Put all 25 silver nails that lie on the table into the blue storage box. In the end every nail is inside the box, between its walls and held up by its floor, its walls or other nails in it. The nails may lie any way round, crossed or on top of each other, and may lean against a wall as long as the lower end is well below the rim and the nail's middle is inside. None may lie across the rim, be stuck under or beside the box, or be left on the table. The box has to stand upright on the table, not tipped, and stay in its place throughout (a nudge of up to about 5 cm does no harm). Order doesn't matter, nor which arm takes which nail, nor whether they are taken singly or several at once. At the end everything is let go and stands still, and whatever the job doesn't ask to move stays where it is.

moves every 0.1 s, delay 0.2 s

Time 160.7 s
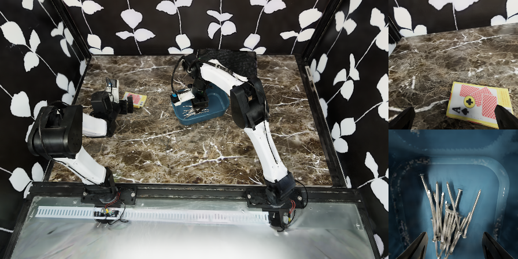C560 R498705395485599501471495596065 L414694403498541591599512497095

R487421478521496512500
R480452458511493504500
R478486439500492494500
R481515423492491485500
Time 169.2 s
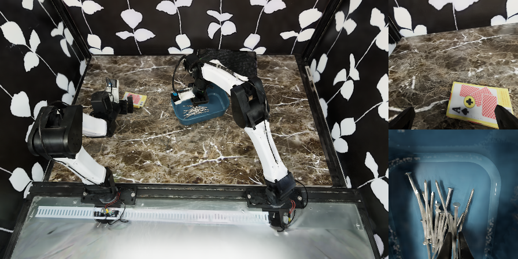C560 R498706398483598503473492596006 L414694403498541591599512497095

R501483499502503501500
R497464492505512506500
R493447487509521511500
R484448471505530512500
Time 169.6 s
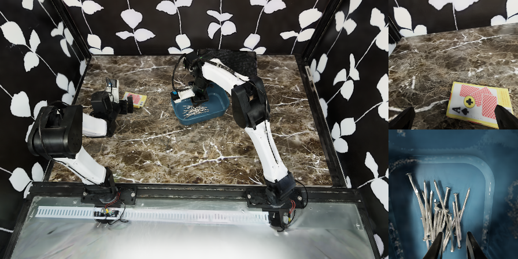C560 R497703398481598505474490596024 L414694403498541591599512497095

R471456462501535513500
R462480453493540509500
R464502447485543505500
R468513447481547502500
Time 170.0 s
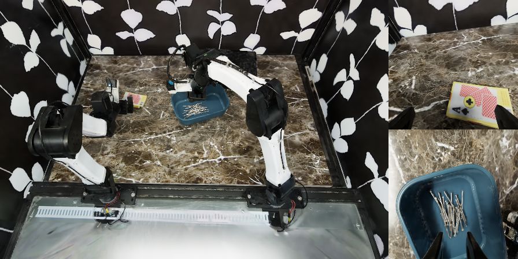C560 R492683389472594517501483598024 L414694403498541591599512497095

R474514447481549501500
R476513447482551500500
R477513446482551499500
R478522449483550494500
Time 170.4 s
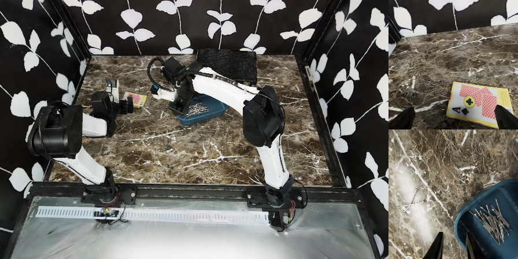C560 R479683371473595513539499592024 L414694403498541591599512497095

R480533453483549489500
R487551469485546482500
R495571481485543476500
R507572492489535476500
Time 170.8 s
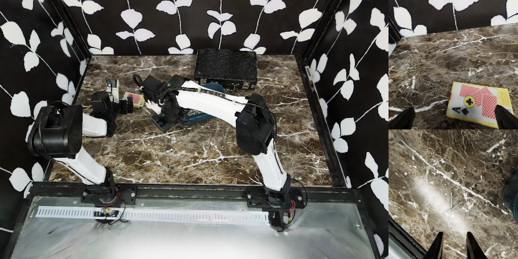C560 R468685353478597506574512567024 L414694403498541591599512497095

R512563497493527480500
R513543498498517487500
R507531500501511492500
R505528501502506494500
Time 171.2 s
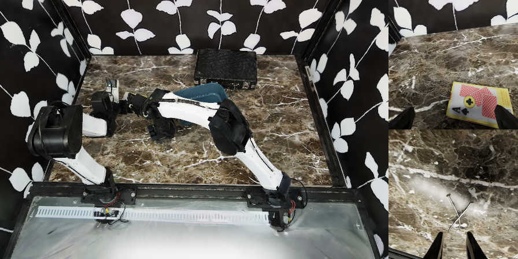C560 R467702349497600497592504539024 L414694403498541591599512497095

R506531501501503494500
R506531500501501493500
R506530500501501493500
R507529500501500493500
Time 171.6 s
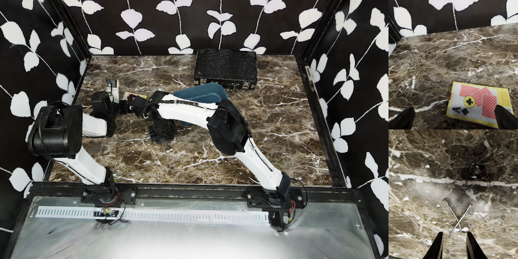C560 R467704350497600497595504532024 L414694403498541591599512497095

R507529500501500493500
R508529499501500493500
R508527499501500493500
R508526499501500493500
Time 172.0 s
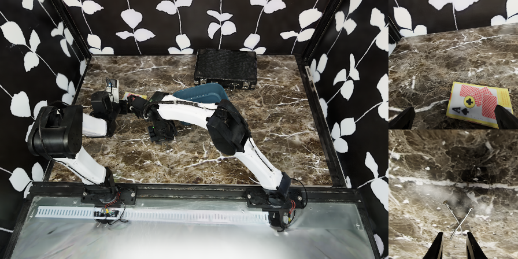C560 R466705350496600497595504532024 L414694403498541591599512497095

R508525499501500493500
R508524499501500493500
R507522499500500493500
R505515499500500495500
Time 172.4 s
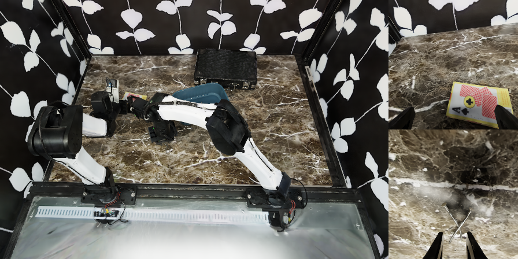C560 R467707350497600498595503531024 L414694403498541591599512497095

R502506499
hold
hold
hold
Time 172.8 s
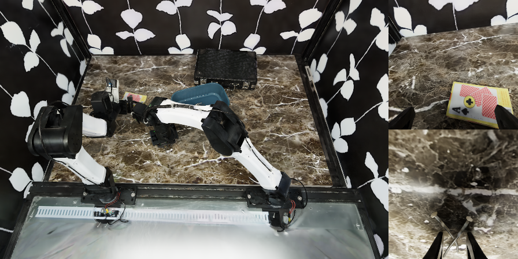C560 R468711349502600498595499531024 L414694403498541591599512497095

hold
R501501500500500500476
R501501500500500500476
R502501500500500499491
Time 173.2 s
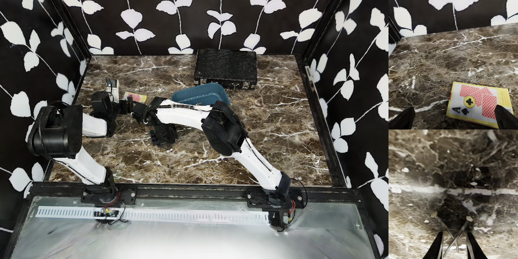C560 R468711349502600498595499531016 L414694403498541591599512497095

R503501500
R503501500
R503501500
R503493500
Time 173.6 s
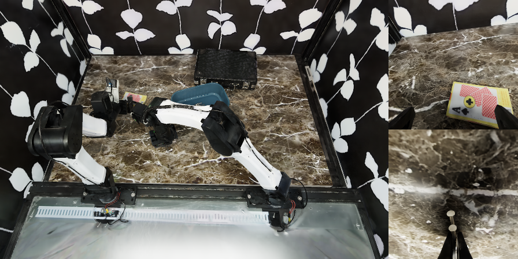C560 R468711349502600498595499532002 L414694403498541591599512497095

R503486500500498499498
R502469501501494502498
R501452503503490506498
R501433515508482515498
R503416526514476524498
R513416545518469525498
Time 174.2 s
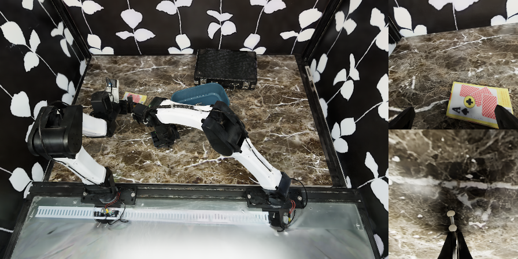C560 R470710348505600497593496536002 L414694403498541591599512497095

R519428563521465523498
R522449574523460517498
R526467575524456511498
R525474572525454507498
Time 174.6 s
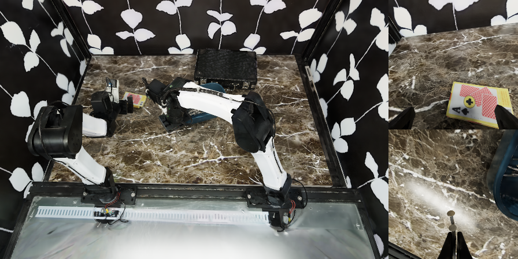C560 R479690361487599510581505558002 L414694403498541591599512497095

R523472571526453506498
R516485562520455504498
R511500553513457500498
R499520534503462496498
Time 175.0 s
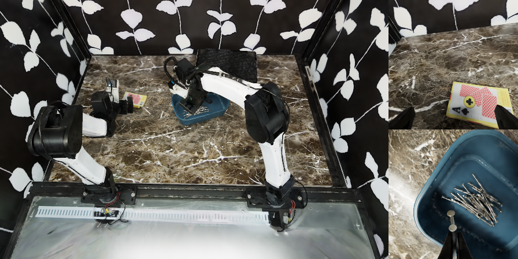C560 R495690384482597519556494583002 L414694403498541591599512497095

R490536519495467493498
R489533504492475495498
R491521497493483498498
R492503498496489502498
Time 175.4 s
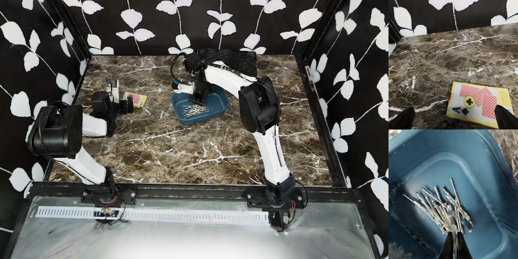C560 R499701395485598514527491596002 L414694403498541591599512497095

R489493502499493505498
R488490504501495506498
R489490503501497506498
R489490503500497506498
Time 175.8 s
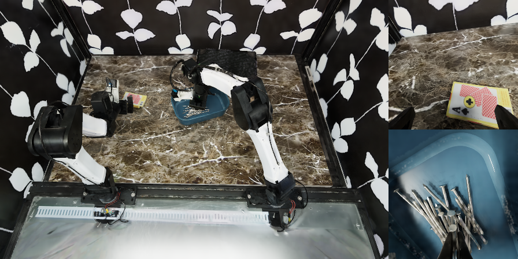C560 R500707394490599506517496598002 L414694403498541591599512497095

R489490503500498506498
R489490503500498506498
R489490504501498506498
R491491503501498505498
R494493502500498504498
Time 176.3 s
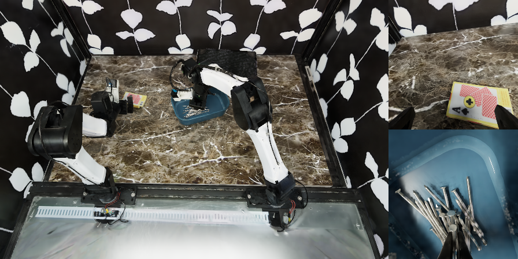C560 R499707394488599506516496599002 L414694403498541591599512497095

R496495502501499503498
R498497502
hold
hold
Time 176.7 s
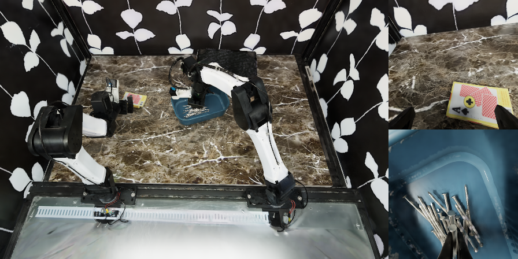C560 R497705394484599506515496599002 L414694403498541591599512497095

hold
hold
hold
hold
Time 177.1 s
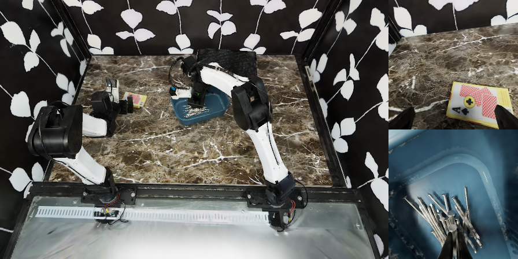C560 R497705395484598506515496599002 L414694403498541591599512497095

R502500499
R502500498
R501499499
R500497500
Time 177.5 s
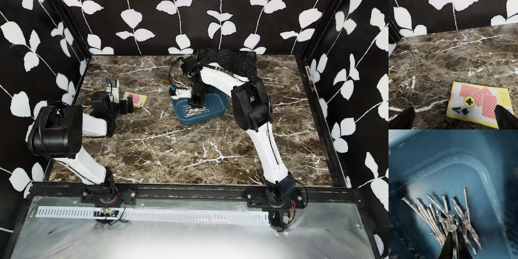C560 R497706395484598506515496599002 L414694403498541591599512497095

R500496501
R500496501
R500495501500500500514
R500494501500500500514
R500486501502500501511
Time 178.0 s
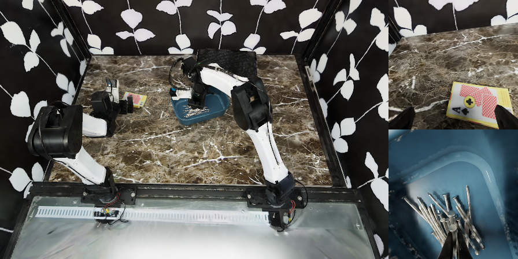C560 R497706394484599506515496599003 L414694403498541591599512497095

R499478501504500502500
R503458498509501506500
R507441495514502509500
R522441481510501505500
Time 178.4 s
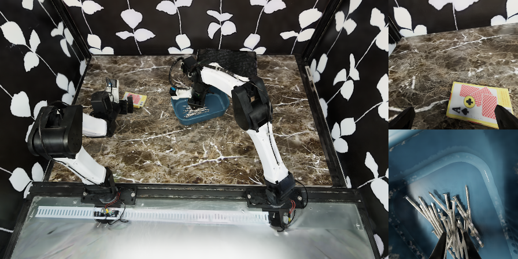C560 R497704394483598507515495599015 L414694403498541591599512497095

R531448474506500500500
R547476459496499491500
R562501445486499483500
R571516435482498480500
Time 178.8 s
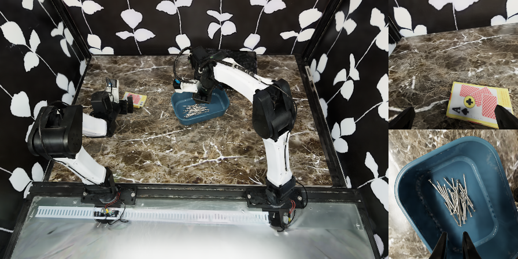C560 R503684387477596517515486598015 L414694403498541591599512497095

R574517431484498481500
R570519434489497485500
R564521440495497489500
R547533458498497493500
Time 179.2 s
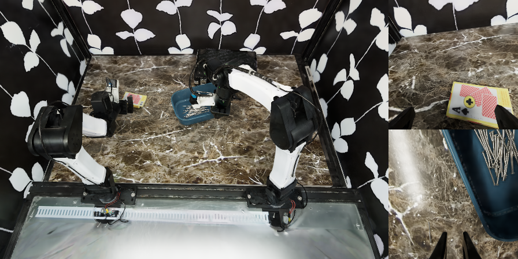C560 R523687367493600502514499599015 L414694403498541591599512497095

R532545474500497495500
R515546492501497497500
R506542501502498498500
R500531507503498499500
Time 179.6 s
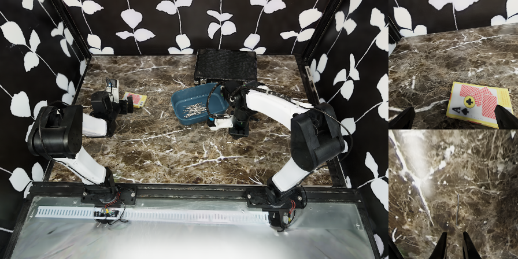C560 R539697350500600496513504599015 L414694403498541591599512497095

R499527507
R501523504
R502520502
R503517500
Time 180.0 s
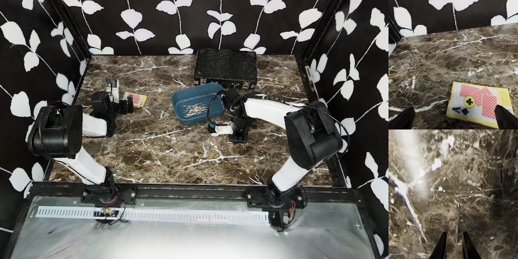C560 R539706351500600499512501599015 L414694403498541591599512497095

R503515498498499497500
R504513497498499497500
R504512496498500497500
R505510496497500497500
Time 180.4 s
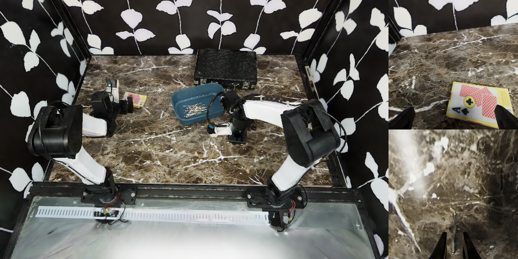C560 R538708352499600501511499599015 L414694403498541591599512497095

R505509496497500497500
R505509496497500497500
R504508496497500497500
R504507495497500497500
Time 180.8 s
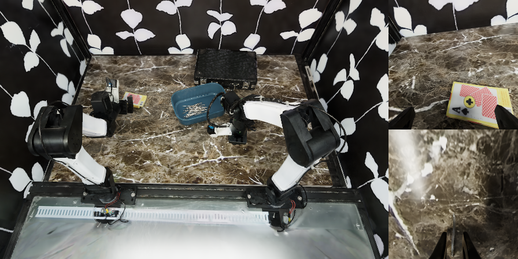C560 R538709352499600501511499599015 L414694403498541591599512497095

R503504496498499498500
R502502498
R501501498
hold
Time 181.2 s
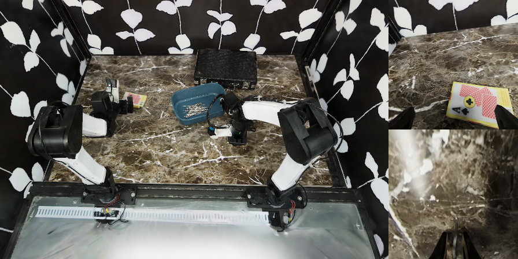C560 R539711352501600499511501599015 L414694403498541591599512497095

hold
hold
R501500499499500500485
R501500500500500500485
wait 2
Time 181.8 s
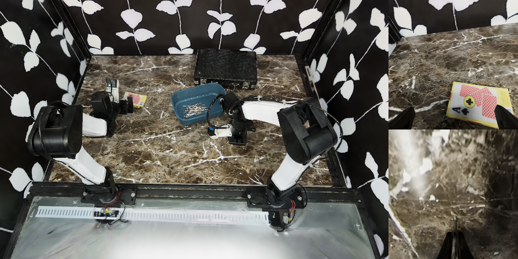C560 R539711352501600499511501599003 L414694403498541591599512497095

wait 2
R500494499
R500487499
R498470502
R496453506
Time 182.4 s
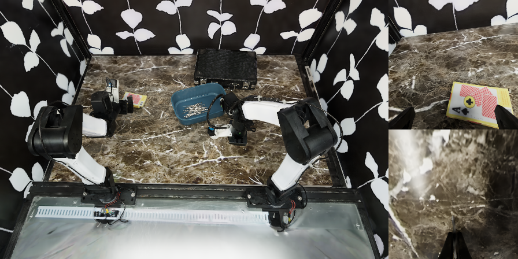C560 R539711352502600499511501599002 L414694403498541591599512497095

R486440522503501501499
R481437530503501502499
R475448540
R471463546
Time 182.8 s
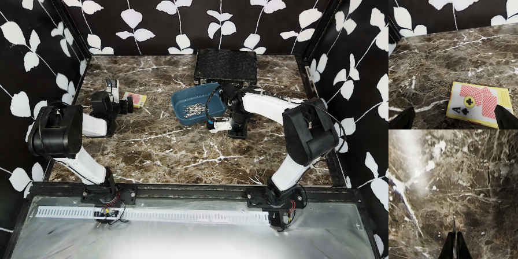C560 R537699356501600499511500599002 L414694403498541591599512497095

R465476554501502501499
R460480560506503504499
R457483561512503507499
R455487564515502509499
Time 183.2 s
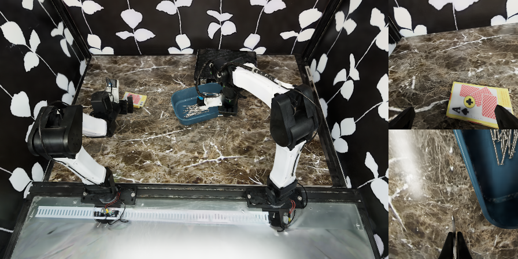C560 R528688374500600502511498599002 L414694403498541591599512497095

R461509554509502506499
R467528547503502502499
R478538530496502498499
R485539516491502496499
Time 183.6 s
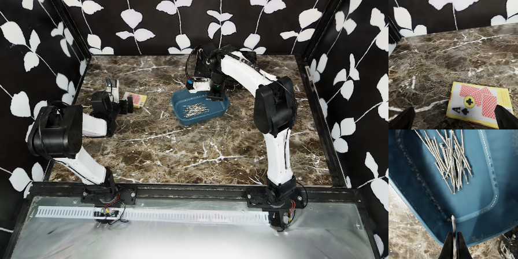C560 R517689393495599511512489599002 L414694403498541591599512497095

R492527504491502496499
R494516501493502497499
R495507498496501498499
R495503499
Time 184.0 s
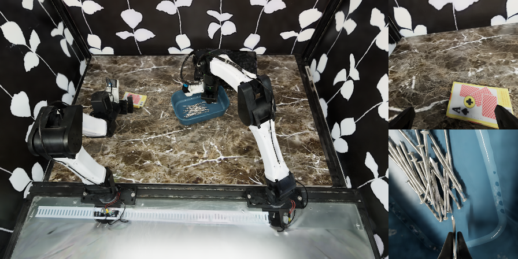C560 R514703399500600502513498599002 L414694403498541591599512497095

R494500499
R493499501
R493498501
R494499501
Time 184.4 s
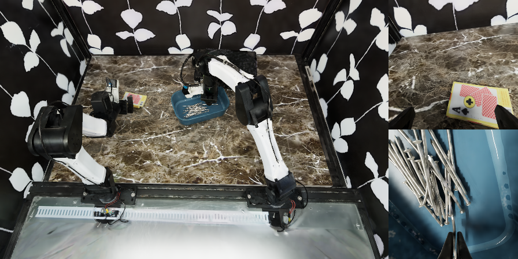C560 R514705398502600499513501599002 L414694403498541591599512497095

R494499502
R494499502
R494499502
R496498501
R497498501
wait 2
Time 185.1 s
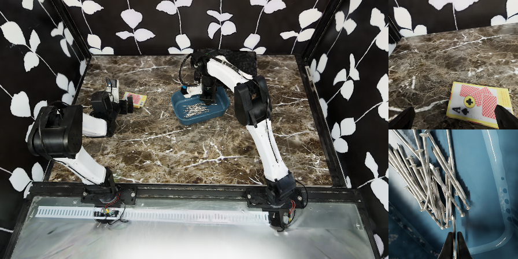C560 R512705398502600499513500599002 L414694403498541591599512497095

hold
hold
hold
R501500499499500500514
R500499500500500500514
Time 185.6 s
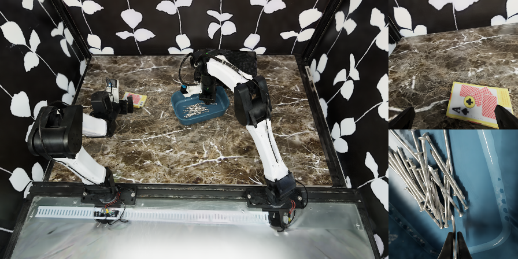C560 R512704399502600500514500599002 L414694403498541591599512497095

R500493500502500501511
R500486501504500503500
R500468499510500506500
R500448497516500510500
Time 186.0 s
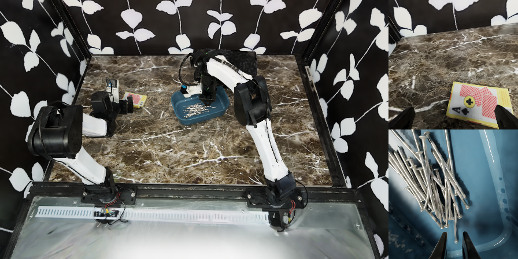C560 R512705398502600500514500599015 L414694403498541591599512497095

R498431484517500511500
R494423476517500512500
R494448452507499505500
R497478432495499498500
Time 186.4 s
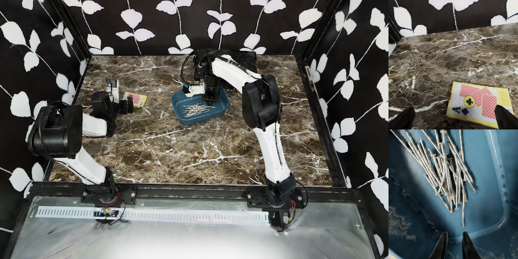C560 R514695393498600507514494599015 L414694403498541591599512497095

R501504417489500493500
R506514411487501491500
R509512409492502494500
R508505413499503499500
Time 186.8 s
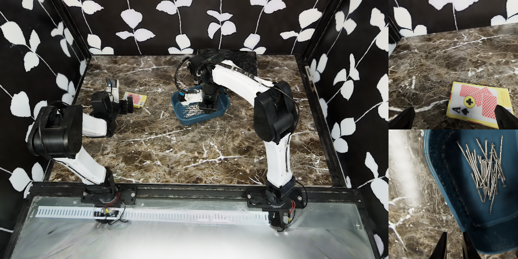C560 R511689372499600503510497599015 L414694403498541591599512497095

R505504416503504502500
R501506420505504504500
R498517431505505505500
R499527440504506505500
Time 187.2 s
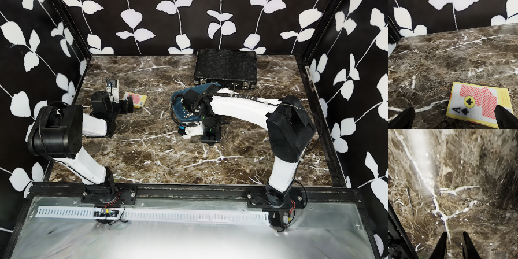C560 R513693340507600495507505600015 L414694403498541591599512497095

R498531464504507505500
R495530483504507506500
R491523498504506507500
R491519503504504507500
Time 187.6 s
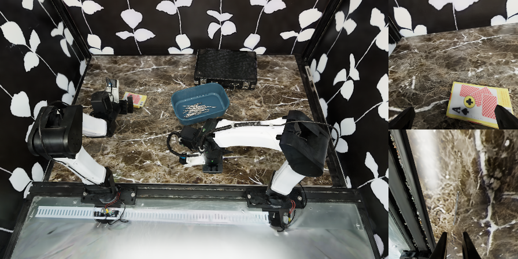C560 R515702320509600496506503600015 L414694403498541591599512497095

R494516504503503505500
R497515502502502503500
R498512502
R499510501
